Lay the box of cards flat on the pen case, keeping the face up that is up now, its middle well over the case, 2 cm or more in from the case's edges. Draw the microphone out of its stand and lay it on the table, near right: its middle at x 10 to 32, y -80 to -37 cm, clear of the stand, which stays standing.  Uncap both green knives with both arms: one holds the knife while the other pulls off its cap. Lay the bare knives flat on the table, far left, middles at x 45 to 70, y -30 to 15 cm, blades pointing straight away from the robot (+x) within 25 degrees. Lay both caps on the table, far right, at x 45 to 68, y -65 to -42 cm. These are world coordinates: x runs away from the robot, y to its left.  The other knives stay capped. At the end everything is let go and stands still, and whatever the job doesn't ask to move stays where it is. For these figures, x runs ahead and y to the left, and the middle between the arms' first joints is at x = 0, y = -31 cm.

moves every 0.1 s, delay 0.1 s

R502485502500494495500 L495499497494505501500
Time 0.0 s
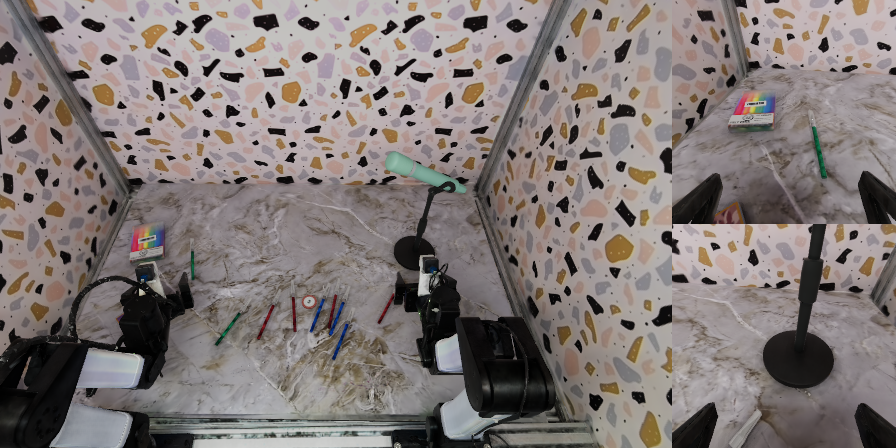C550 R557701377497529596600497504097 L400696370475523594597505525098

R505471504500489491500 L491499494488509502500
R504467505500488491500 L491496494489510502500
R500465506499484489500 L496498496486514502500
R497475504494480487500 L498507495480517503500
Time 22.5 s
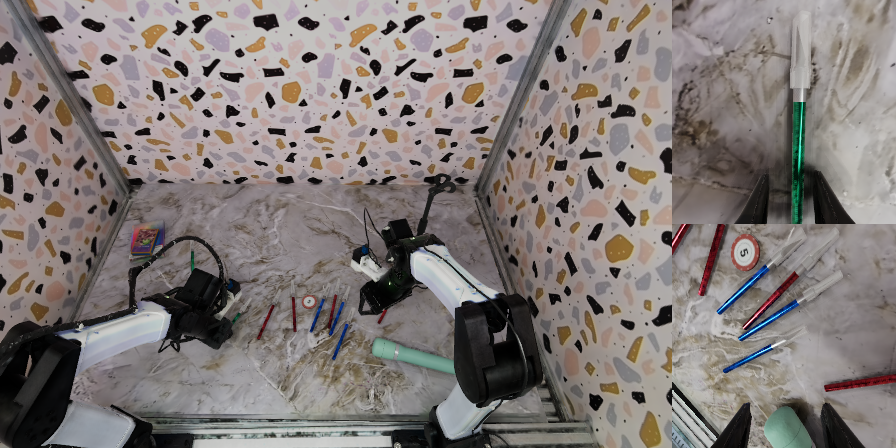C550 R521701355458591500577535553049 L436720347515594529588500452030

R476491524498515510500 L501502499
R478491521499512509495 L501502498
R479492520500510508495 L501502498
R480492519500509508500 L501502498
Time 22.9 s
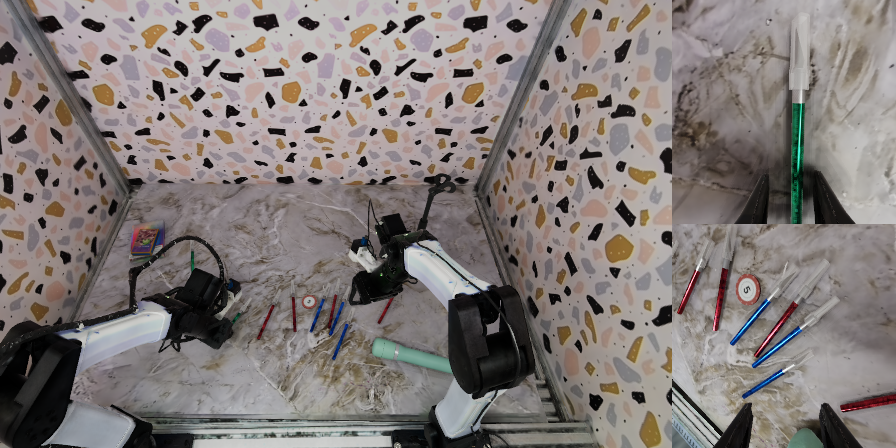C550 R517700358454589502581542541044 L436720347515594529588500452030

R481493518500509508500 L500502498
R483492518501508508500 L500502498
R483492518501507507500 L500502498
R482492518502507507500 L500502498
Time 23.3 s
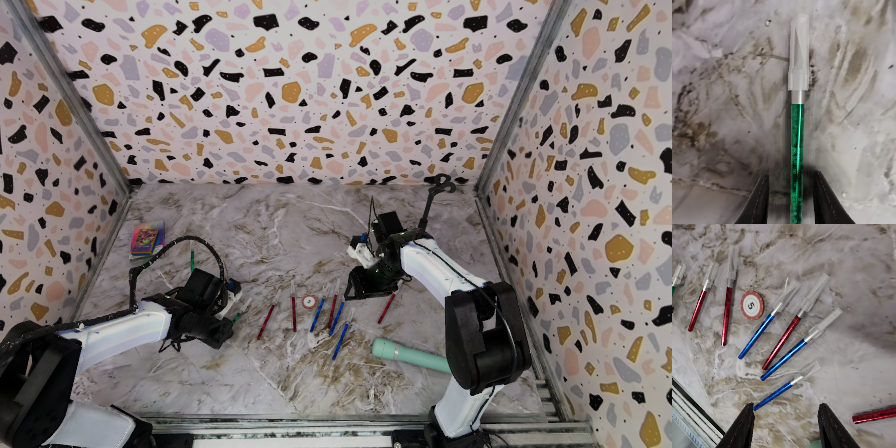C550 R515700361451587503583545533044 L436720347515594529588500452030

R483492517502506507500 L500502498
R485493514502504506500 L500502498
R488494513502503505500 L500502498
R489494512503501505500 L500502498
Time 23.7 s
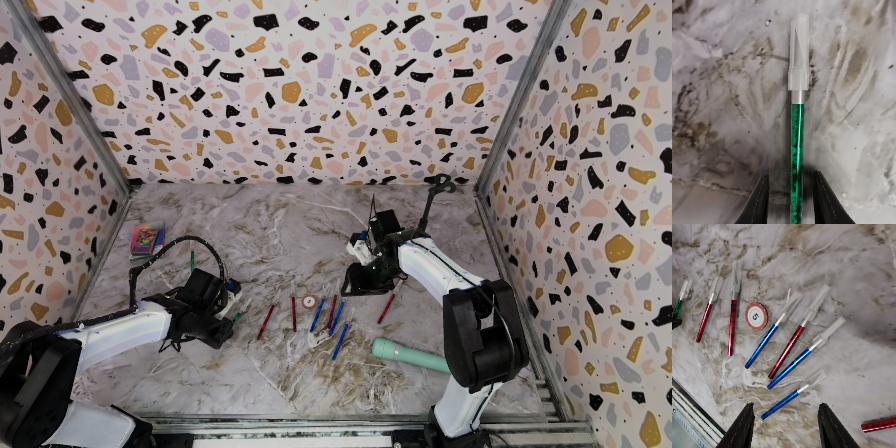C550 R513700362450587504583547529044 L436720347515594529588500452030

R490494511503501505500 L500502498
R490493511503500505500 L500502498
R490493511503501504500 L500502498
R492494509503500504500 L500502498
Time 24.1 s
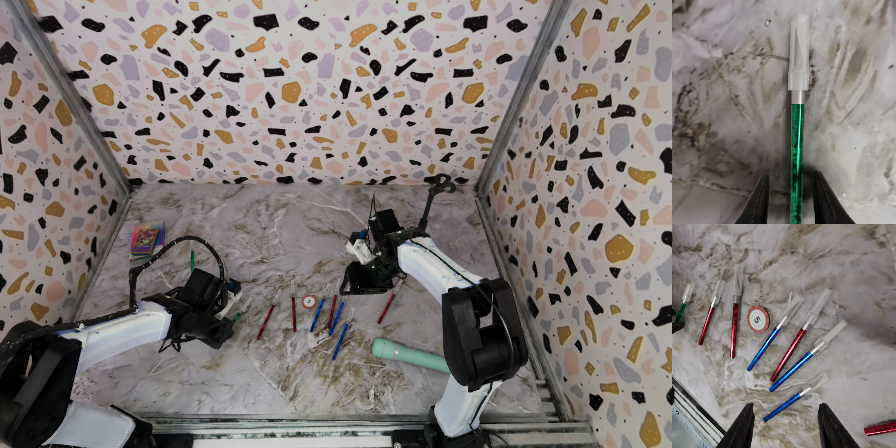C550 R512699364449586505583548529044 L436720347515594529588500452030

R494496505502500503500 L500502498
R497499503 L500502498
L500502498
L500502498
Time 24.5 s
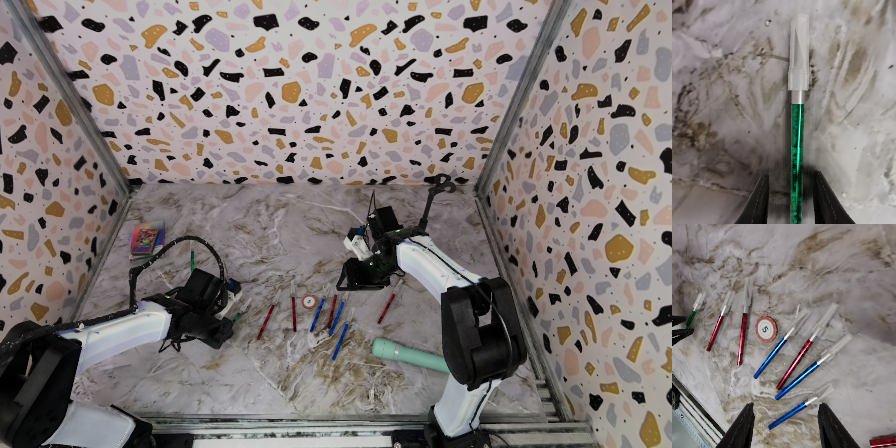C550 R510699365446584507581550530044 L436720347515594529588500452030

L500502498
L500502498
L500502498
L500502498499500501470
L500502498499500500470
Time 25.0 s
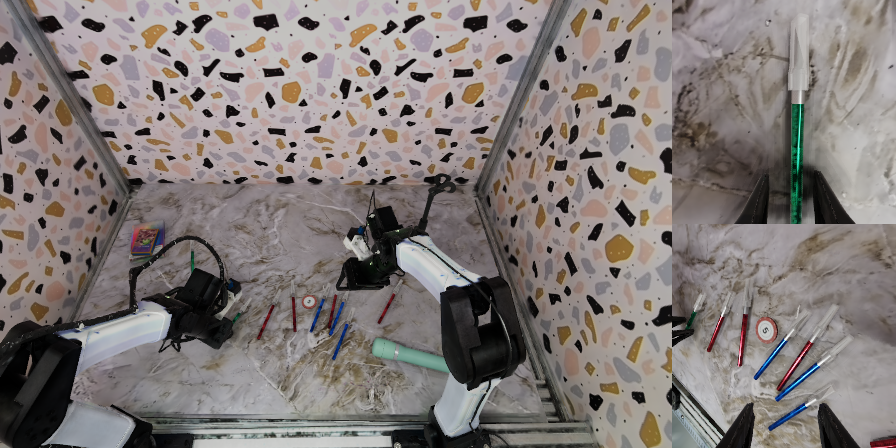C550 R510699365446584507581550530044 L437720347515594530588501452011

L499499497498500501490
L500499496498500500494
L500499496498500500494
L500499496498500500494
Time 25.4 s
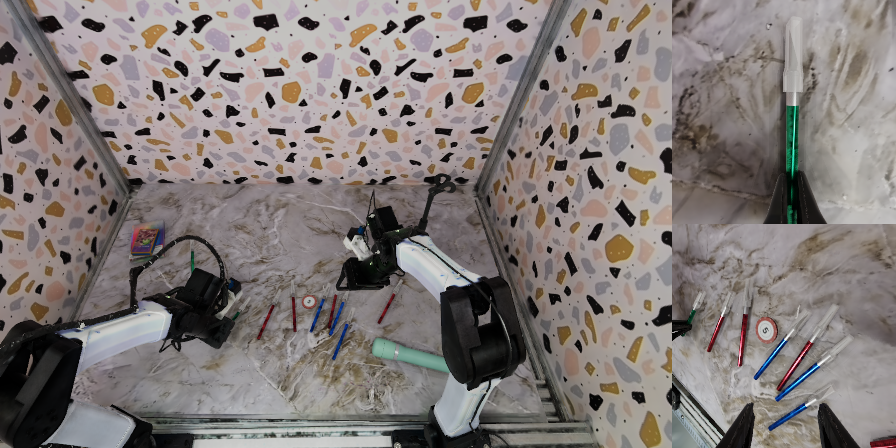C550 R510699365446584507581550530044 L436720348515594530588501452007

R493499506498505502500 L500484497
R486498513497510504500 L501469498
R481497517496514506500 L502458499
R477497521495517508500 L513455510499499495494
R474495524494519509500 L521460517497498490494
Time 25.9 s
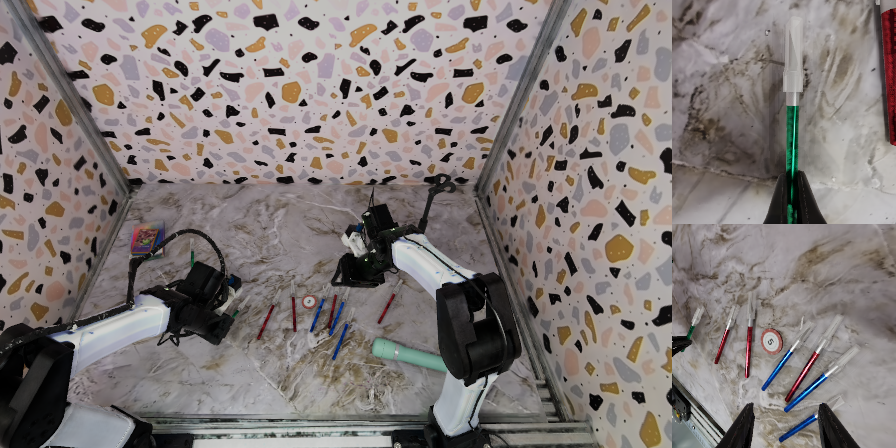C550 R506698369444582510582554520044 L438712348515595527587500452007

R478495523495517508500 L521472516496498490494
R478495523495517508495 L525483517493497488494
R479495522495517509495 L529488519492497487494
R478495523495517509500 L533486524493497485494
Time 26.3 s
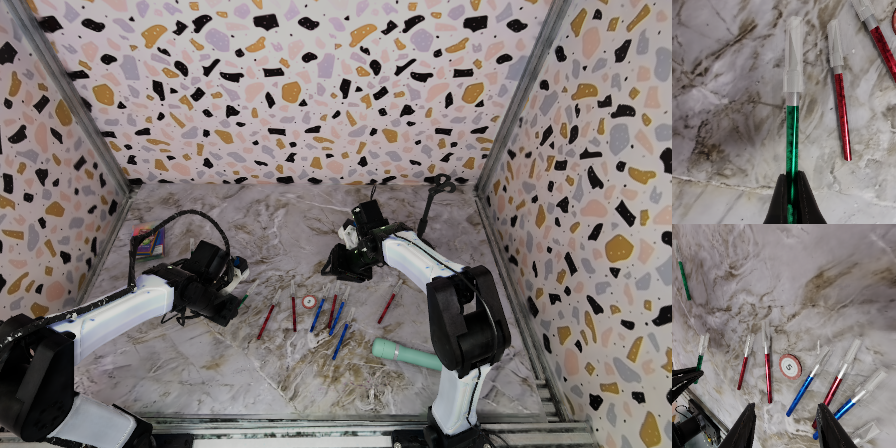C550 R499698375440579515580560503040 L445708354524595521588489454007

R477495524495518509500 L536484528494496484494
R476494524496518509500 L536482528495497483494
R478494524496517508500 L535483526495497484494
R485495519498513506500 L526485518496498487494
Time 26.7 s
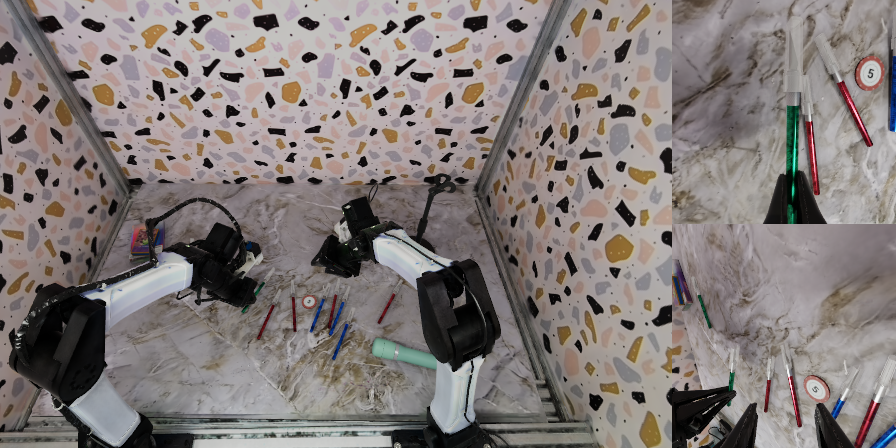C550 R492697380437575519574566487040 L456706363535592516587474458007

R489495519499512505500 L522486515497498488494
R491497517499512504500 L520486513497498489494
R491497517499511503500 L520485515498498490494
R491498515500509502500 L518486514498499491494
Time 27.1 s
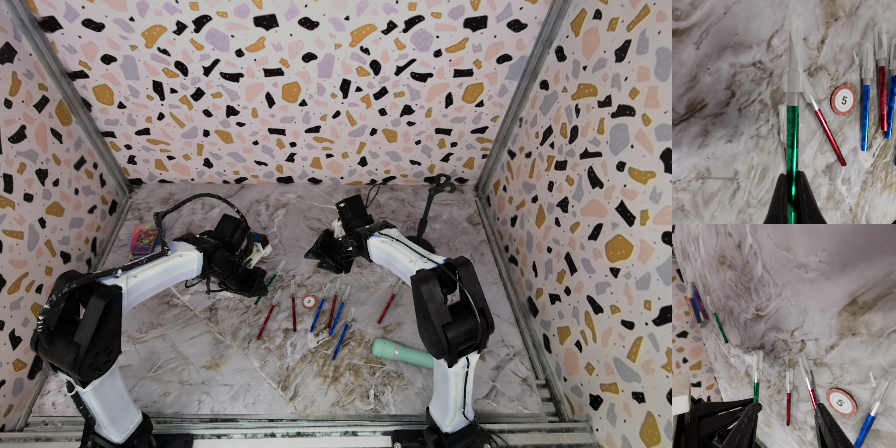C550 R489696384435573523569569477040 L462705367543589513585465461007

R493498514501508502500 L515486512499499492494
R495499513501507501500 L513487510499499493494
R496499512501507501500 L512487509499499494494
R496499512501506501500 L511488509500500494494
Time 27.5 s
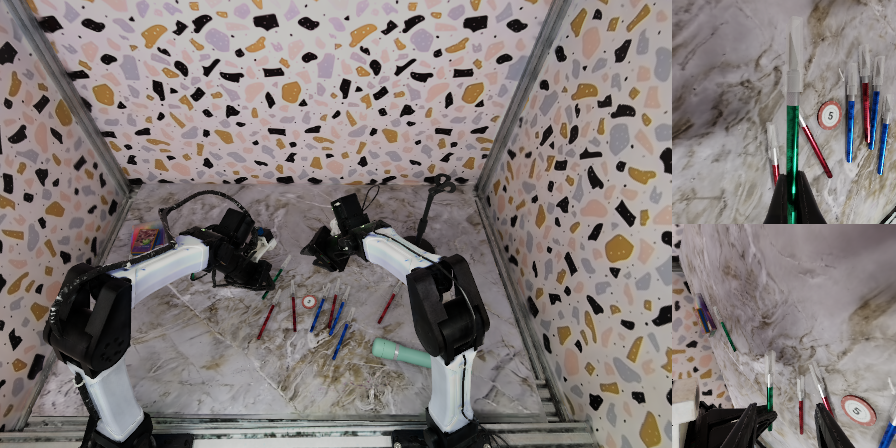C550 R487696386435572525566570473040 L465705370547588512584460463007

R496499511502506501500 L511488509500500494494
R496498511502505500500 L510488508500500495494
R498499509502504500500 L508488507501500495494
R499499508503503499500 L506488505501500496494
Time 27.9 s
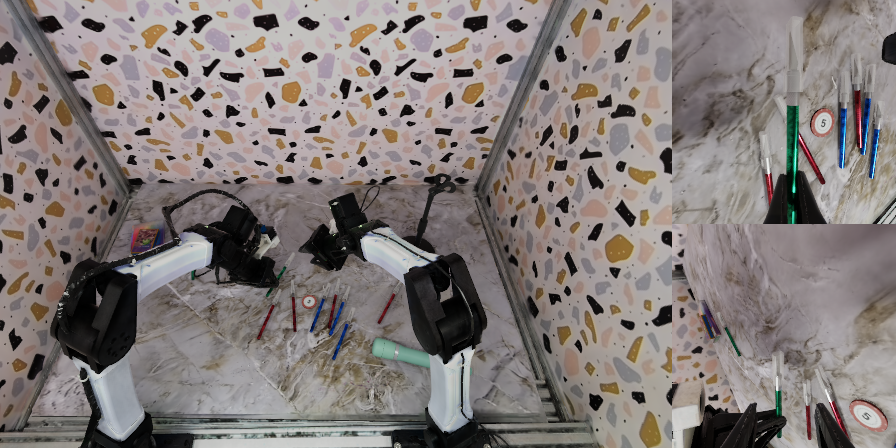C550 R485696387435571526564570469040 L467704371549586510583457464007

R501500507503503499500 L504489504501500497494
R501500507503503499500 L503489504502500497494
R501500506503502499500 L503489504502500497494
R500501505 L503489504502500497494
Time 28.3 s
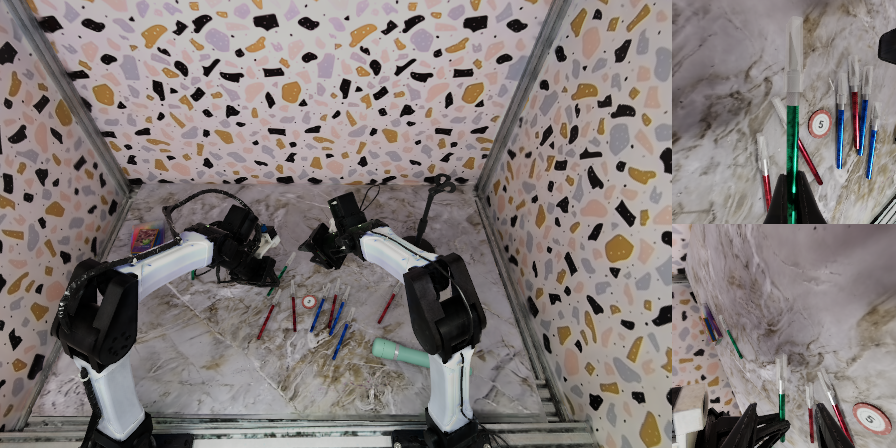C550 R485695388435571528564571469040 L467704371550586510583456464007

R500501503 L503490504502500497494
L502491504
L501493503
L500495502
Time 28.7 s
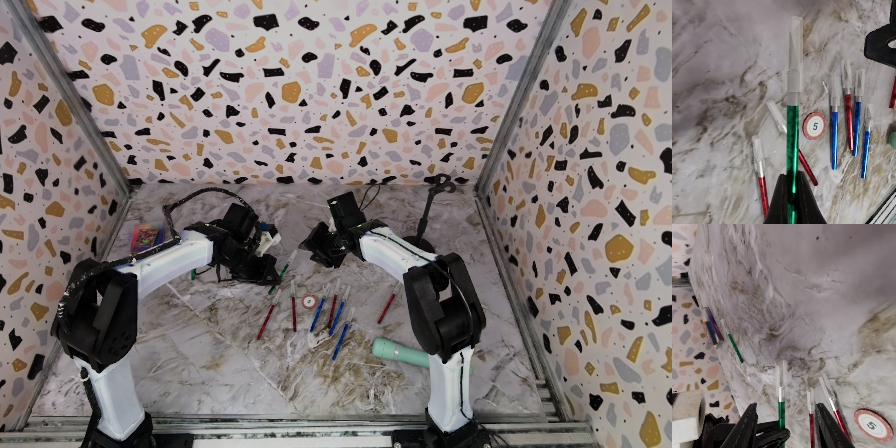C550 R485695389436571530564571470040 L468703372552585510582455464007

L500497501
L499497500
L499497501
L500498500
L500498500
L500498500
L500498500
L500498500
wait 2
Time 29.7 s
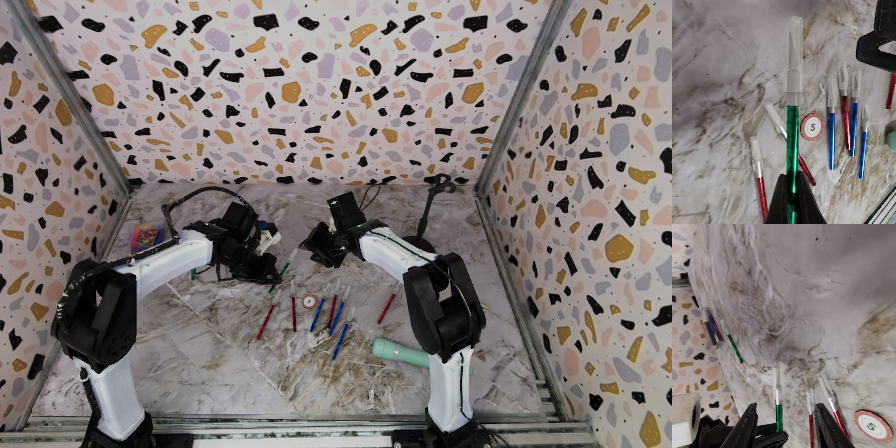C550 R485696389436571530564571470040 L469702372552585511581455464007

hold
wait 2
R490504499499500500492
R483507499499500500492
R478508499
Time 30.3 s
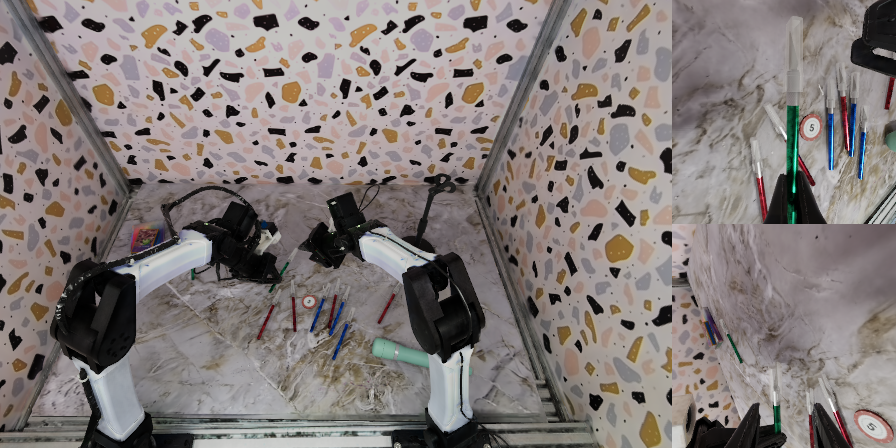C550 R484698388436572528565570469033 L469702372552585511581455463007

R482502502
R487497508503502501500
R491496512504503502500
R491498513503503502500
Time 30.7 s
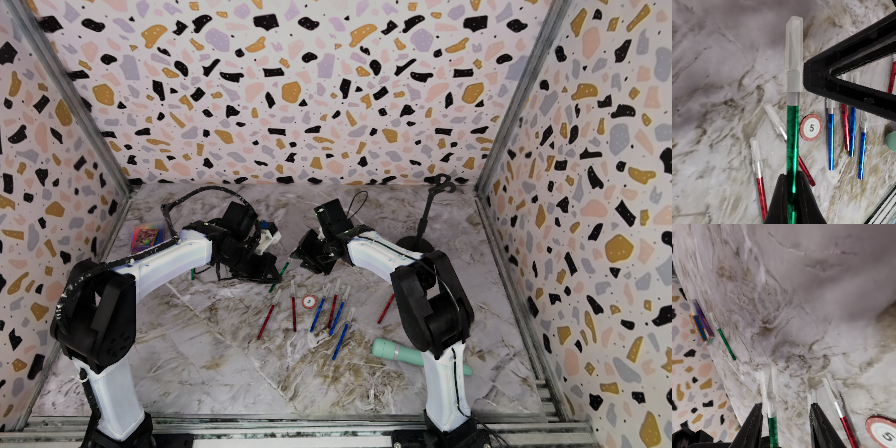C550 R479701387436572526565569469032 L469702372552585511581455463007

R492500511503502501500
R491499510502502501500
R492498509503502501500
R492499509503502501500
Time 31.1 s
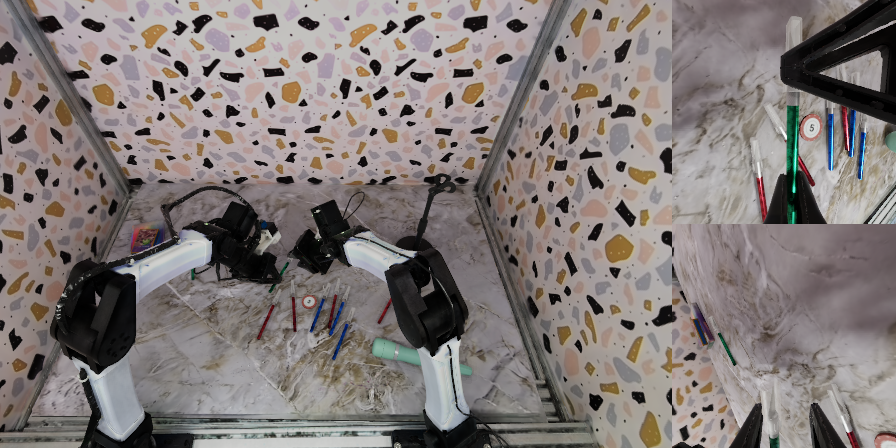C550 R477703389436572527565569469032 L469702372552585511581455464007

R494497508503501501500
R496495508
R497493507
R497492507502501501500
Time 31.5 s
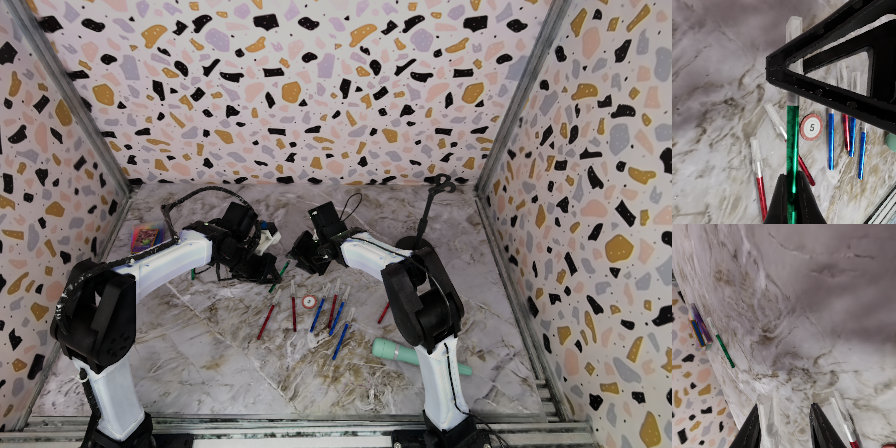C550 R476704389436572527565569469032 L469702372552585511581455464007

R498492507
R498493506
R499496504
R501499502
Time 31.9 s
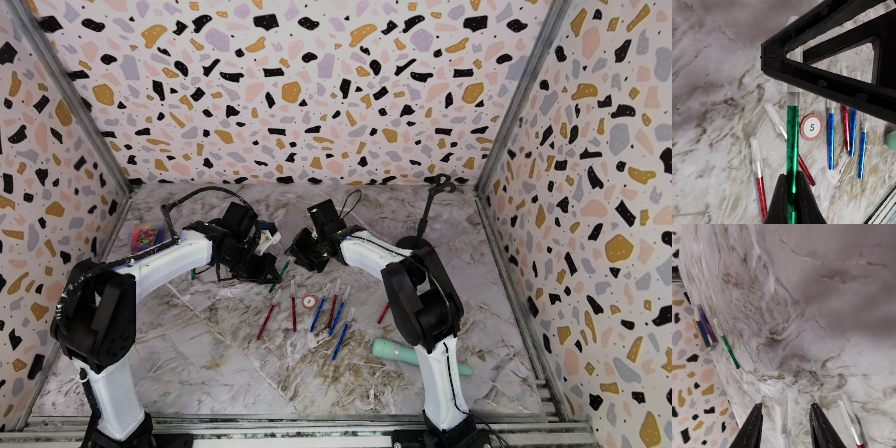C550 R475703391436571528564570470032 L469702372552585511581455464007

hold
hold
hold
R500500500500501500467
R500500500500501500467
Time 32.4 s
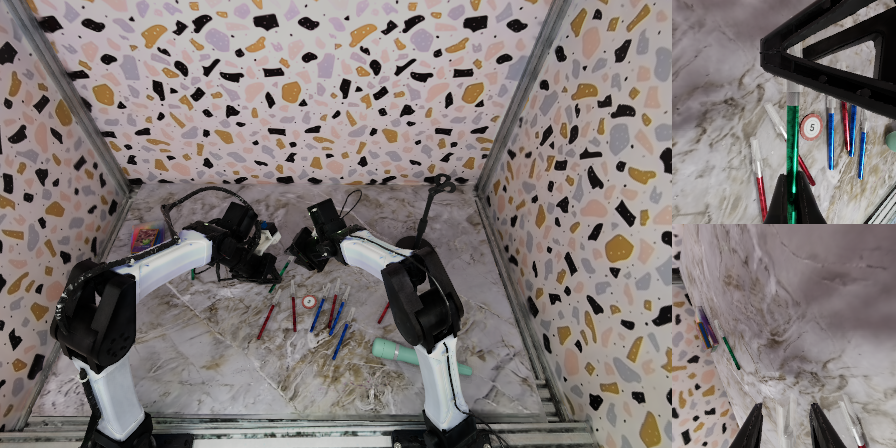C550 R475702391436571529564570470022 L469702372552585511581455464007

R500500500500500500488
R500500500500500500489
R500500499500500500489
R500500500500500500489
R504497508502501500490
R507494516505502499490
R510490525507503499490
R512487529508504498490
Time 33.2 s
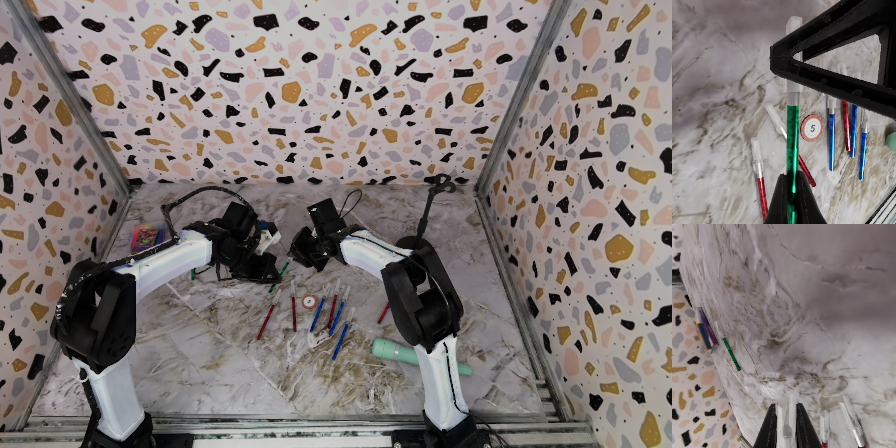C550 R475702392436571530564570470012 L469702373552584513582455463007

R514487531509504498490 L500501497
R516488532510505498490 L499502493496501501494
R517489532510506498490 L499503491496501501494
R518488533510506498490 L498503490495501502494
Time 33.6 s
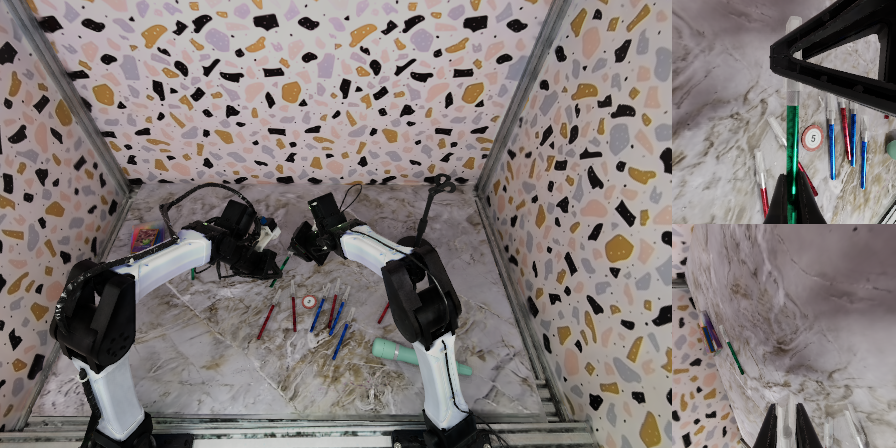C550 R475701394436571531565571471012 L469701375553583516581456462007

R519487535511507498490 L499503490495501501494
R520487537511508498490 L499503490495501501494
R521486538512508498490 L499504489494501501494
R522486539512509498490 L499504488494501501494
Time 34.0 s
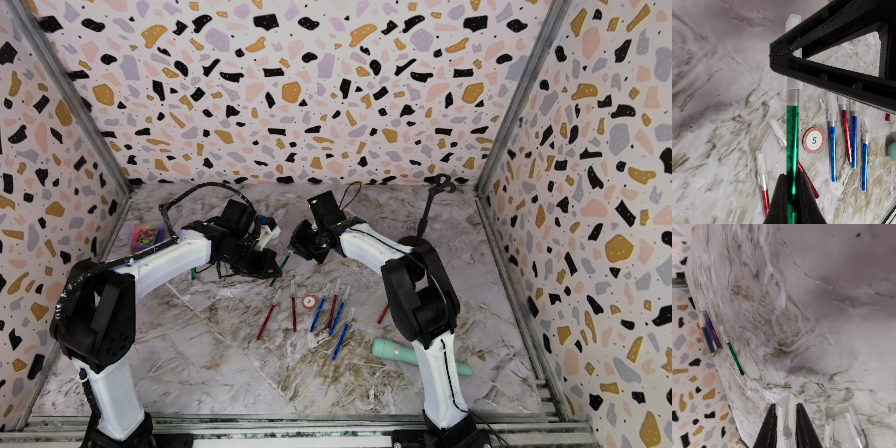C550 R475700396437571530565570472012 L469701376553583517582456462007

R523486540513509498490 L499504487493501501494
R516485530511506499490 L498503492496501502494
R505487516508501500490 L499501501
R501492507505499500490 L502498507503500499494
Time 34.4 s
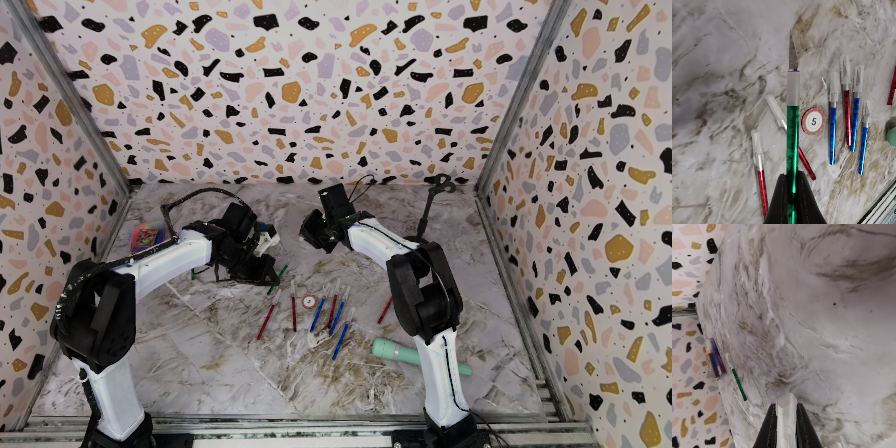C550 R483698406442569543564571471012 L467702370551586508582455465007

R500495504503499500490 L503497509504500499494
R500496503503499500490 L503497509504500499494
R500496503503499500490 L503497509504500499494
R500496503503499500490 L503497508503500499494
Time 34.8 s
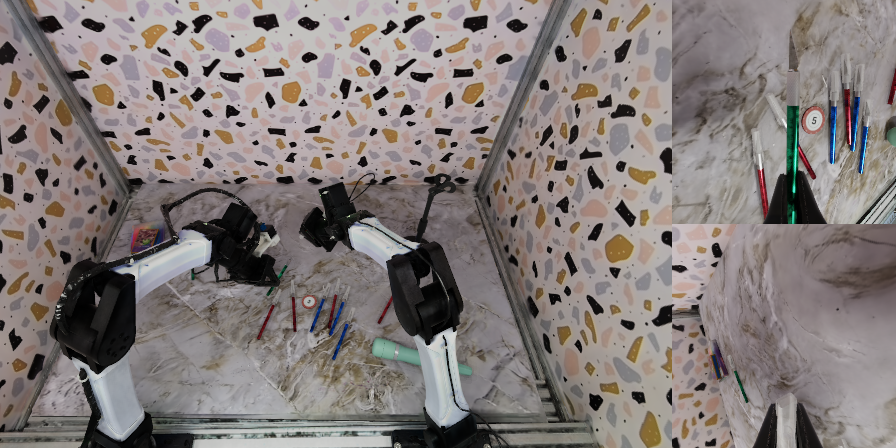C550 R482697406442569543564572472012 L468702371551586509582455465007

R500497502 L502498506
R500498501 L501499504
L500502502
L499503500
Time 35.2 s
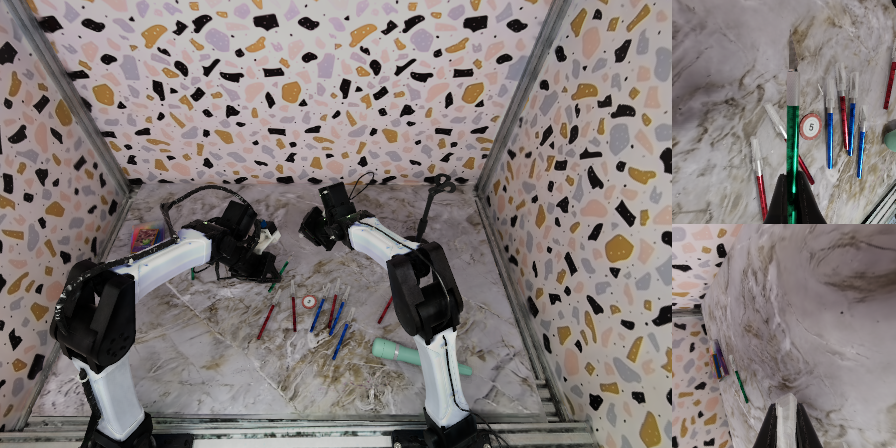C550 R482697407441568544564572475012 L468701372552585511581455464007

L499503500
L499503500
L499503500
hold
hold
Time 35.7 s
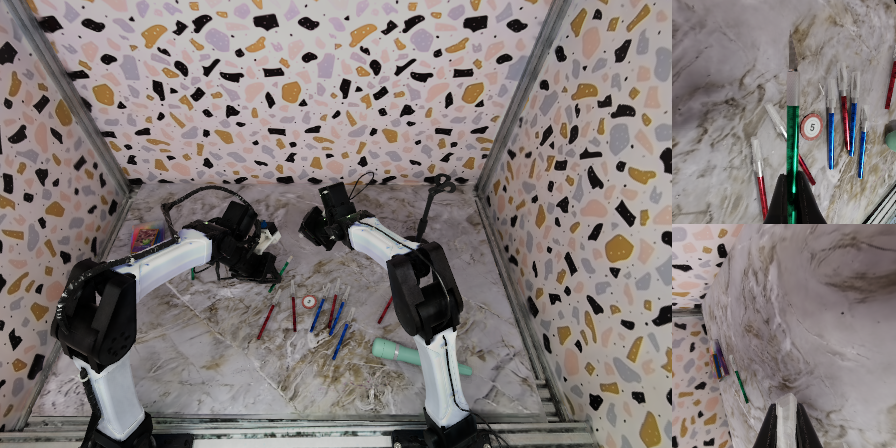C550 R482697407441568544564572475012 L468702372552585511581455464007

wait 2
R511504502498501494490 L487503508501496505494
R522508505497502488490 L475505517503493509494
R527511506496503484490 L469507521503492511494
R534519507495504481490 L461509524503490513494
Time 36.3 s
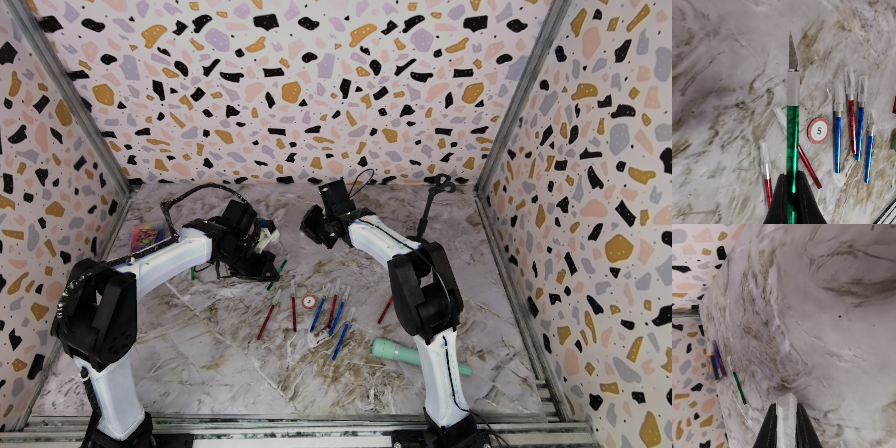C550 R484694409445570546568569476012 L465702376547587515585460465007

R540530505492505478490 L458511525502490515494
R539534502490504478490 L461511521502491514494
R540533501490504478490 L460511521502491515494
R541530501491504478490 L458511521502490515494
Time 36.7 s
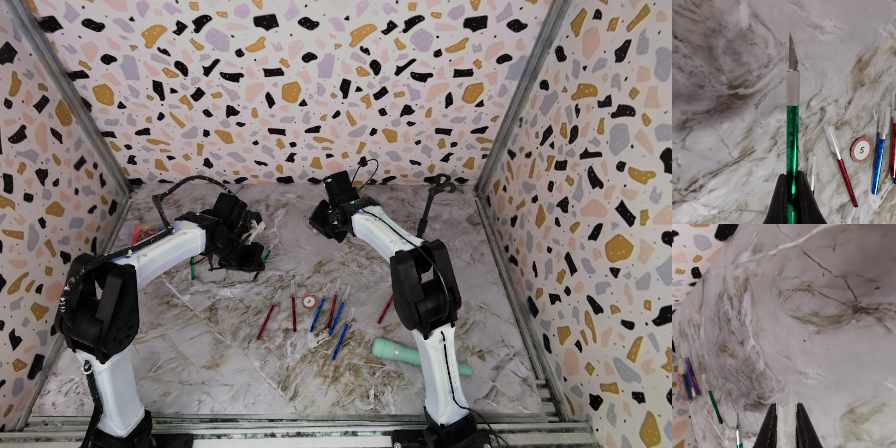C550 R494698412460580545578556470012 L454705384534591523592472472007

R539527500491504479490 L460510521501490515494
R540527500491505478490 L459510522502490515494
R541528500491505477490 L458510522502490516494
R539527499491504478490 L460510519501490515494
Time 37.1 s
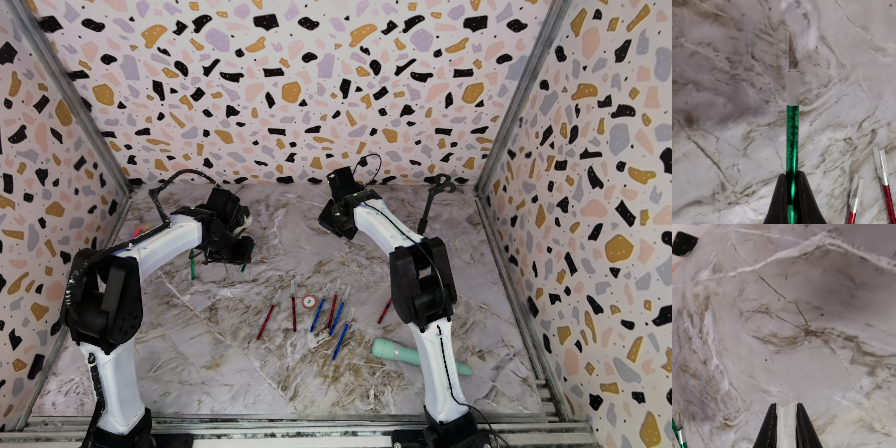C550 R503702415477587544585540465012 L444707392520594528597485480007

R539531498491504479490 L464514517501491514494
R536532497491504481490 L468518513501492512494
R532532495491504483490 L474519509500494510494
R523530494493503488490 L481518507501496506494
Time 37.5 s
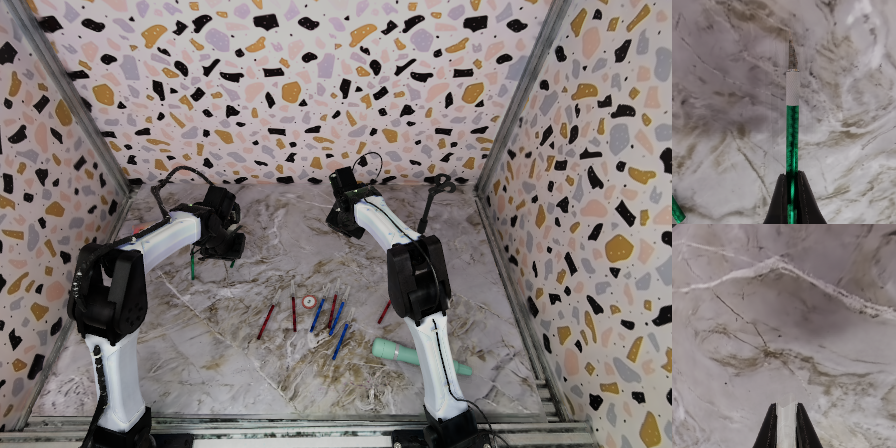C550 R511707417491591541589526462012 L436711397509595530599495486007

R516528493494502491490 L487516504501497504494
R512525493495501494490 L491514502501498503494
R510527493495501495490 L493515499
R509528493495501496490 L493518496498498502494
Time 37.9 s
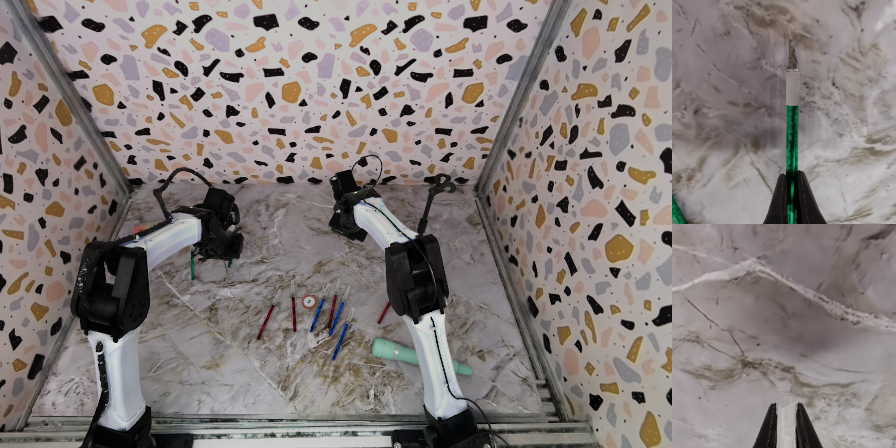C550 R514711417497592540590520460012 L434714400505594533599499488007

R509528494495501497490 L494518495498498502494
R508527494495501497490 L494518495498498502494
R508526495496501497490 L494517495
R508524494496501497490 L494514495
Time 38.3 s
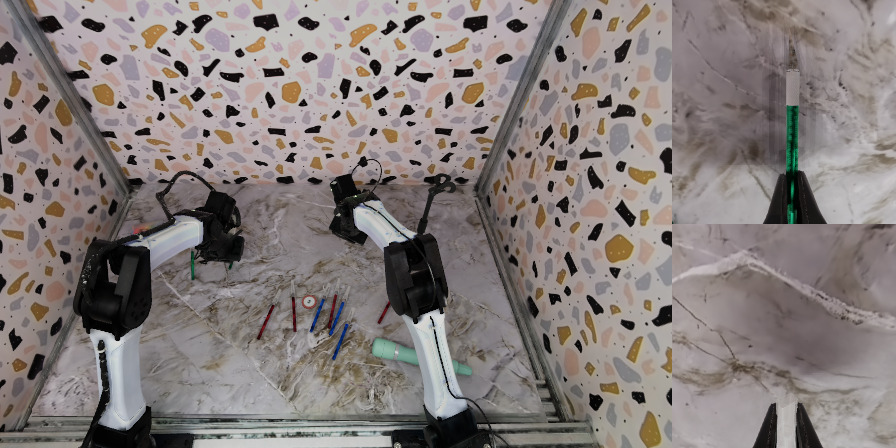C550 R514714417497592540590520461012 L434717400505594533599499488007

R508521493495501497490 L494511495
R507518494495501497490 L494509495
R507517494495502497490 L494509495
R507516494496502497490 L494509494
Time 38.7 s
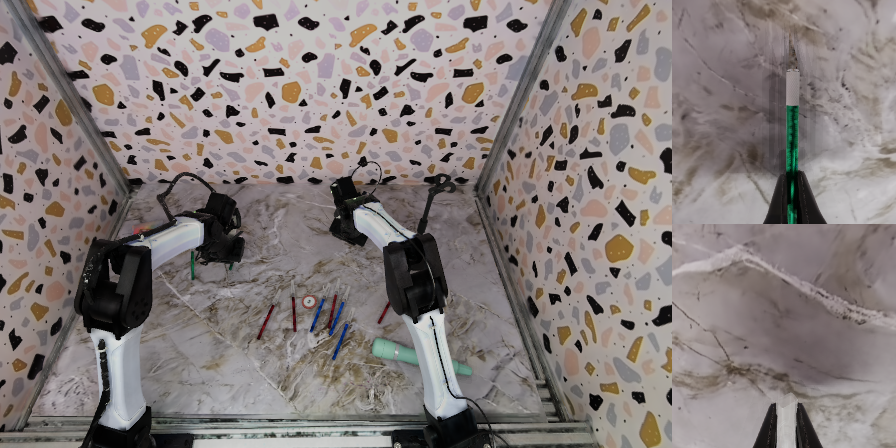C550 R514716417497592539590520461012 L434717400505594533599499488007

R507514494496501497490 L494509494498498501494
R507512495496501498490 L494508494
R506510495497501498490 L495505497
R504508495497501498490 L497501500
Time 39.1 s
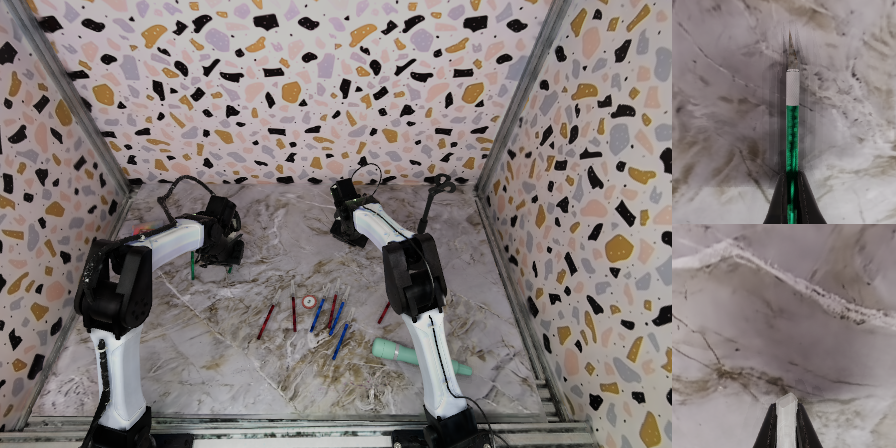C550 R515718417499592538590518460012 L433719398504595531599500489007

R502504495
R500502497
R499500498
hold
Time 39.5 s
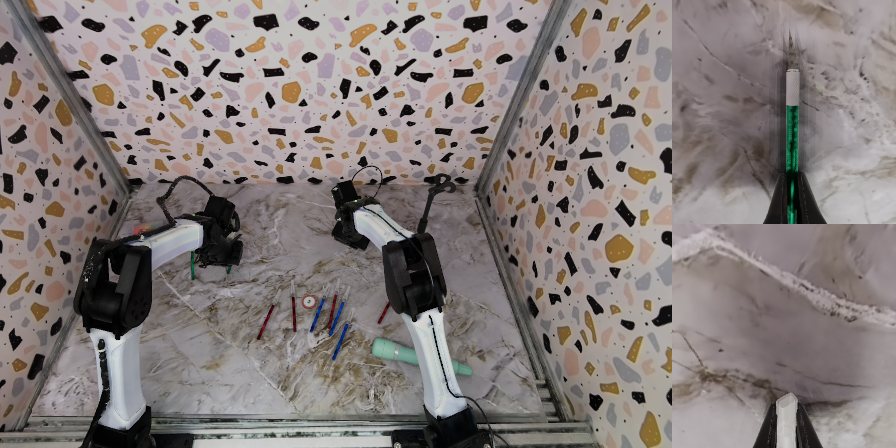C550 R516720415500593536590516459012 L432720398503595531599500489007

hold
hold
R500499500500500500515 L501500500500500500524
R500499500500500501515 L500500500500500500524
R500499501500500501513 L501500500500500500517
